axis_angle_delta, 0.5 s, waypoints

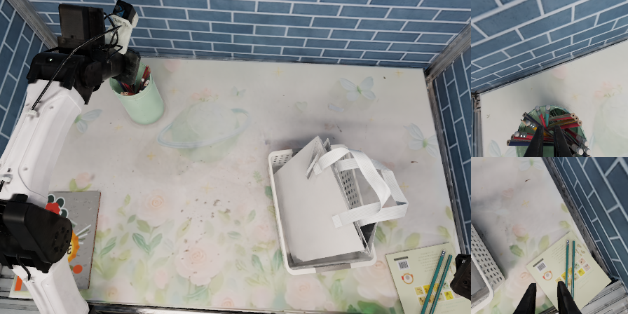R 179 -438 205, 48 -23 -84, -40 -92 3, 21. L 590 265 219, 70 -6 -72, -28 -94 -19, 11. Camera 147 -1 796, 34 1 -94, 6 -100 1

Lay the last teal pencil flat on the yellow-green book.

right position: 2.8 3.2 6.0; rotation: -0.14 -0.95 0.28 13.1; gripper: 2.5
left position: 2.0 -0.3 -1.2; rotation: 0.48 -0.12 -0.87 3.0; gripper: 1.0
